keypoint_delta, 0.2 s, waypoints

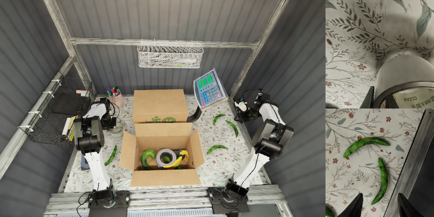R 531 773 565, -15 91 39, 92 -3 40, 53. L -323 852 508, -3 100 0, 98 3 18, 17. Camera 897, 2 77 63, 100 -3 0

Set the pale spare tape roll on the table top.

R505522503494502487502506491 L498512496526500496478498486
